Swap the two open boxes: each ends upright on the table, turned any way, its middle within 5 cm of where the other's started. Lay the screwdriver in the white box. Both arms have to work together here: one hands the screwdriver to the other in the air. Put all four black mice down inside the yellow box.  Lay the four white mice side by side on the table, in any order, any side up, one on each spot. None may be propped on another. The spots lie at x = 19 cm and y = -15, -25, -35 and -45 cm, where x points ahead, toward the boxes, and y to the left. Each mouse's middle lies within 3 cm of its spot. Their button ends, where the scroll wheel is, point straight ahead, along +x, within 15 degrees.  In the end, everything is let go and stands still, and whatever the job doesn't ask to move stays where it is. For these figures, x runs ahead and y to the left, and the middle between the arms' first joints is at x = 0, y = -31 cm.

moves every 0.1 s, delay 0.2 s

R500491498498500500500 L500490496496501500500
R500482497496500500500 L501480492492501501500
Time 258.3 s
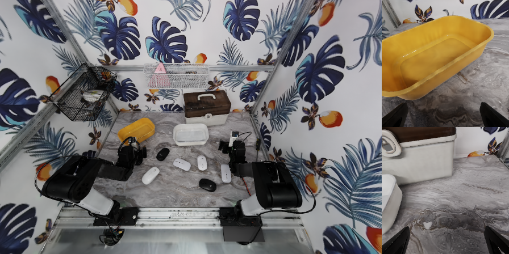C551 R558678365500542591600508496093 L411687358487546588599510509093

R504461491498500499500 L527468482478512499500
R508444487500499498500 L554463476466522496500
R513451480501499497500 L578479466452533499500
R516466475499500496500 L589505453440539503500
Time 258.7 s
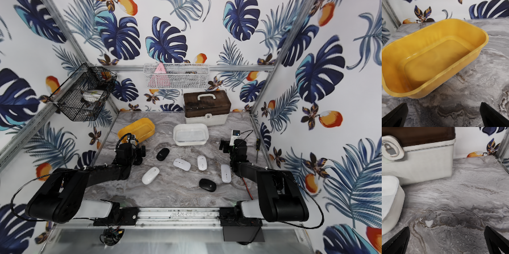C551 R559671362501543590600507496093 L414678357491552585599510505093

R510491481496499497500 L587534448437539510495
R503504489495498498500 L582545450441538514495
R498508496495497499500 L550551459458526511500
R497505498497498500500 L518549469475514507500
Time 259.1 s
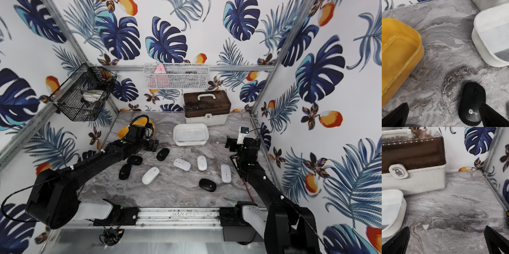C551 R564658357504538592600504494093 L443671355516581557594505467090

R498503499 L497531479487505504500
L495514490494502502500
L498505496497501501500
L498503497
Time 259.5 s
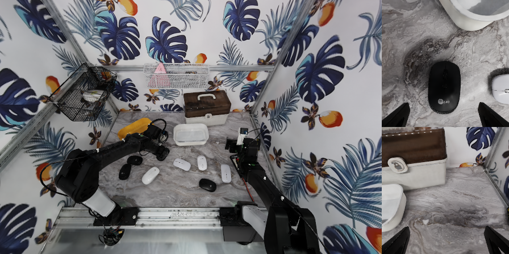C551 R564660356502542591600504495093 L452684347516594530587500451088

L498503497
L498503497
L499503497
L499502498
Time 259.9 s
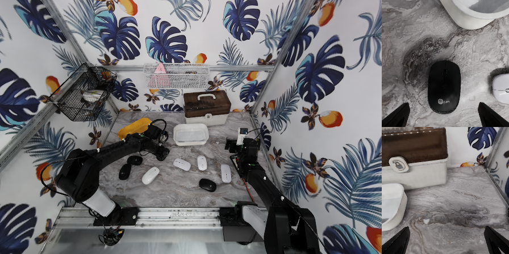C551 R563660356502542591600504496093 L452684347516594529587500450088

hold
hold
L500498501
L501498502
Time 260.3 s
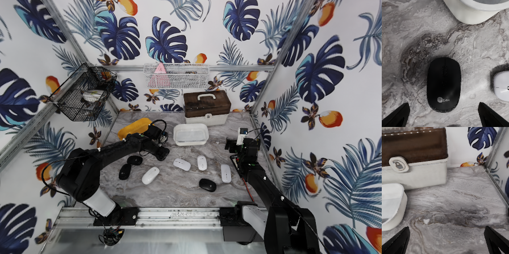C551 R563660356502542591600504496093 L451686346516595527587500450088

L501498502
L501498502
L501498502
L501498502
L501498502
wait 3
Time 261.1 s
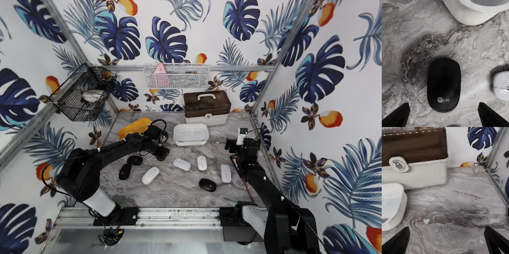C551 R563660356502542591600504496093 L452685346516595528587500450088

hold
R498509487487500500500
R495519474475500501500
R489523455458499501500
R484525440446499501500
R480530429437499501494
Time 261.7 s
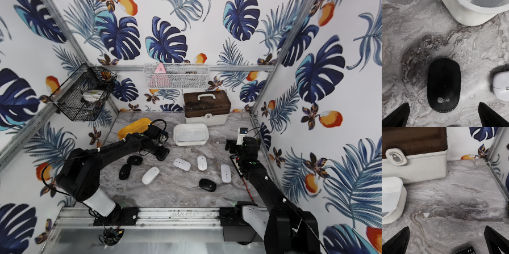C551 R563661353501555583600504496093 L452685346516595528587500450088

R481538419431500501494
R483546412427502501494
R484543409427502500500
R486544418437502500500
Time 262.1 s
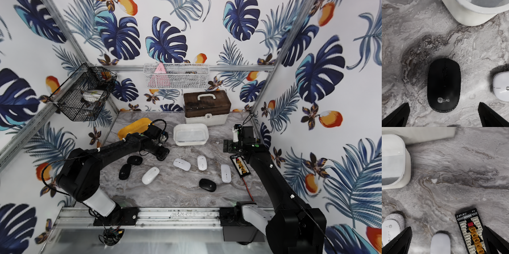C551 R556663342498586550600504498087 L452685346516595528587500450088

R487544428447502500500
R492539444464502500500
R495533460478502500500
R498520471487501500500
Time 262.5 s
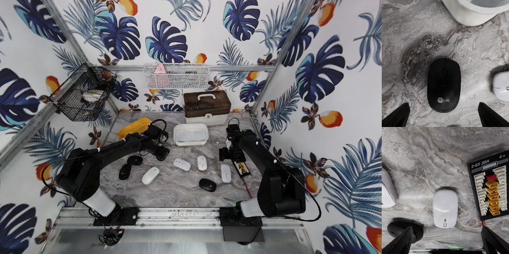C551 R552677326499600496600501496086 L452685346516595528587500450088

R499511480492501500500
R498505486494501500500
R498504485494500500500
R499504484493501499500
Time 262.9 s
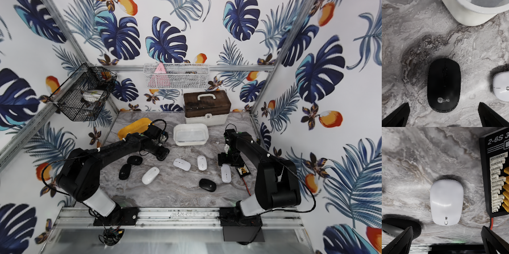C551 R552683321498599487600501496086 L452685346516595528587500450088

R499504483493500499500
R499503484493500499500
R500502487494500500500
R500501491496500500500
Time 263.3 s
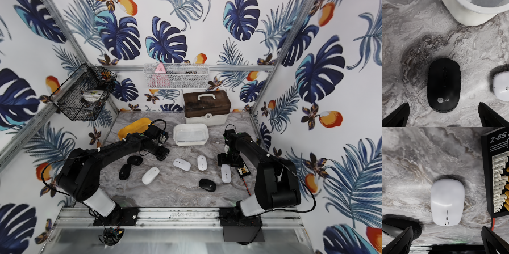C551 R551683320499599486600501495086 L452685346516595528587500450088

R500500495
R501500498
hold
hold
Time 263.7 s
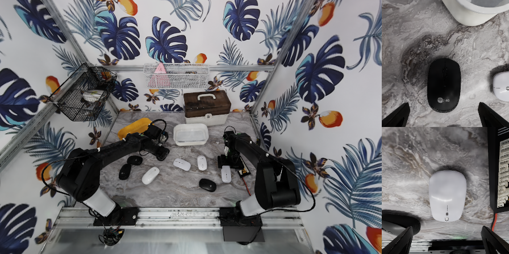C551 R551684317499598481600500495086 L452685346516595528587500450088

hold
R501514504501501500500 L502513504501504499500
R501528507502502500500 L505525509502507499500
R501537505 L505535509501506499500
R500538506504502500500 L504540505500504500500
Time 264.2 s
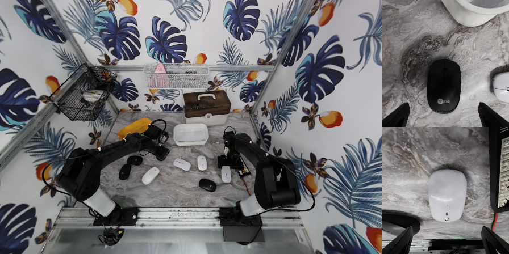C551 R551685316499598480600500495086 L452686347517595528586500449088

R499525509505501501500 L503528502
R499515512506501501500 L502516501
R499508512506501501500 L502507501
R500506509505501500500 L502507500
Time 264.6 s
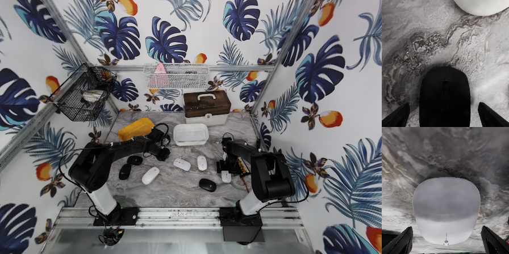C551 R552696315499597478600500495086 L453697349517595526585500447088

R500505506503501500460 L500507497499502500460
R500504506502501500460 L499508495498502500460
R501503506502501500460 L499507494498502500460
R501503505502501500460 L499507494498501500460
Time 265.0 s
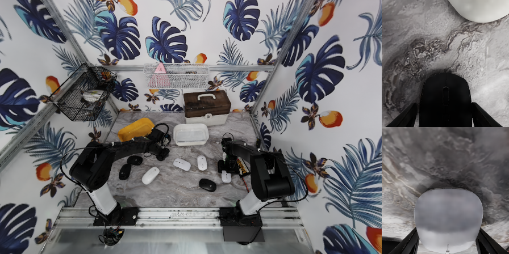C551 R551697315499598479600500494061 L453697350518594528584500446065

R501486503501500500460 L498491492497502501460
R501470500500499500460 L496475489496502502460
R488451500500483500490 L490448497497504503490
R475437501502467501490 L485422509500505503490
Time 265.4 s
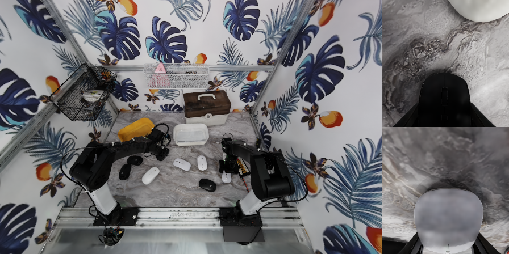C551 R551696315499598478600500494055 L453697349517595526584500446060

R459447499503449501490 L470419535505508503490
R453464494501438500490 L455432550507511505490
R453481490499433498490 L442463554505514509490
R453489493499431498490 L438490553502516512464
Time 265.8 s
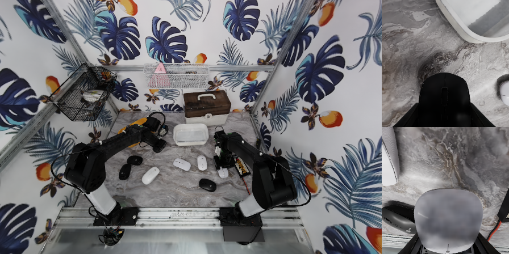C551 R539681317504598483594502535055 L446673362517593533582505443036

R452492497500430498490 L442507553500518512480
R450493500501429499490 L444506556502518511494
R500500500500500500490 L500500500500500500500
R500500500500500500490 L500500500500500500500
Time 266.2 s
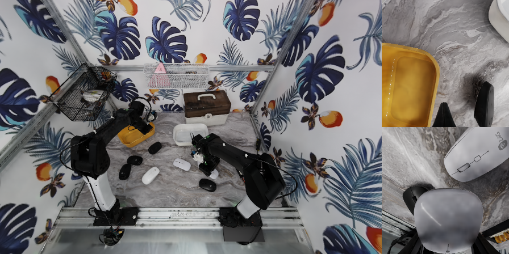C551 R522680313516598489548502588055 L424672383510593534575516436000

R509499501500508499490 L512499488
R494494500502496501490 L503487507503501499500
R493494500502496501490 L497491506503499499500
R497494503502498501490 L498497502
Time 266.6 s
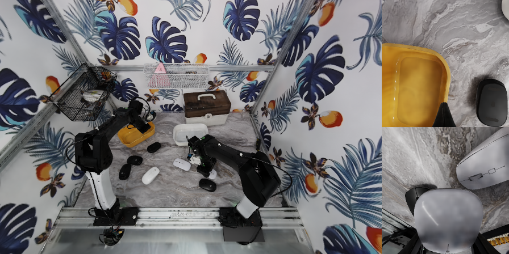C551 R523681312517598487549503587055 L425673383510594534575515436000

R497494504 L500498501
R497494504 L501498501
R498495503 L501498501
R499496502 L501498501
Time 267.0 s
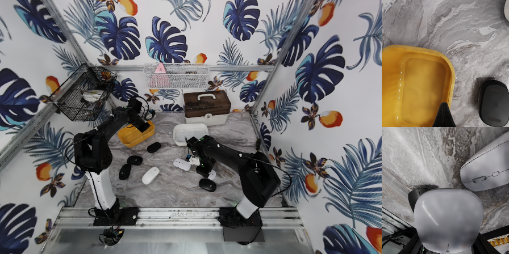C551 R522681313517598487549503587055 L424672383510594534575515436000

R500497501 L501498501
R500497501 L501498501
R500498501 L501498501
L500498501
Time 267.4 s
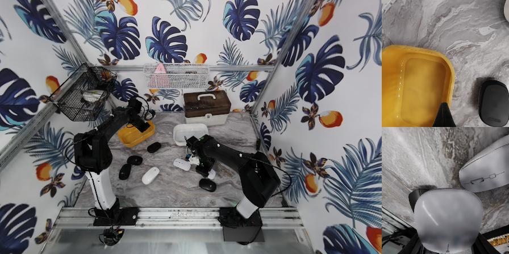C551 R522680313516598488548503588055 L424672383510594534575515436000

L500498501
L500498501
L500498501
hold
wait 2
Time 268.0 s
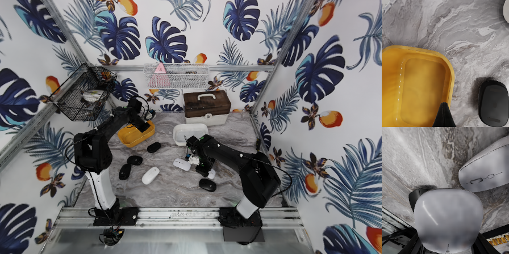C551 R522680313516598489548502588055 L424672383510593534575515436000

hold
L505500486496503500522
L510501472492507500522
L520504449486512501540
L526506430481516502540
L531515427481517502540
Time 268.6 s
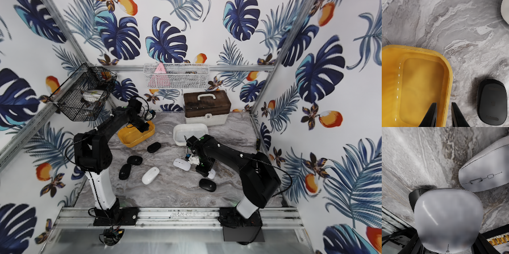C551 R522680313516598489548502588055 L425673380511595530574512433032

L530523435483516502535
L517531455488511501522
L508533472491506501508
L503520486496503501500
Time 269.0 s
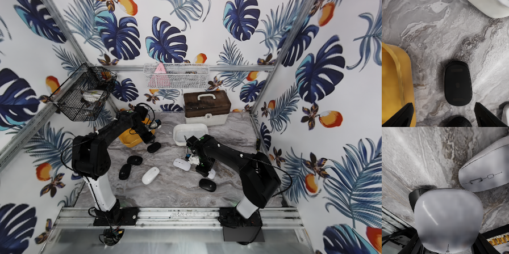C551 R522680313516598489548502588055 L434677363513598514563503423083

L503510494
L501507494
L501507491497502501500
L500507490497502501500
